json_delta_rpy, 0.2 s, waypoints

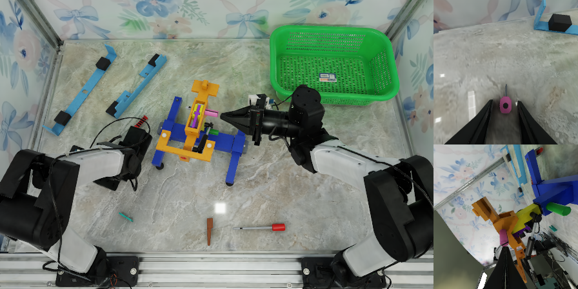R 340 -15 210, 20 98 -9, -51 2 -86, 0. L 271 347 14, 21 67 -71, 96 -29 0, 41. Camera -2 0 844, 39 1 -92, 0 -100 -1

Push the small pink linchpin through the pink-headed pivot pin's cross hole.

{"right": {"position": {"x": 0.2, "y": 0.5, "z": -0.2}, "rotation": {"roll": 0.1, "pitch": 0.2, "yaw": -0.2}}, "left": {"position": {"x": -0.4, "y": 0.8, "z": 0.8}, "rotation": {"roll": -0.4, "pitch": 0.5, "yaw": -0.1}, "grip": 0.37}}
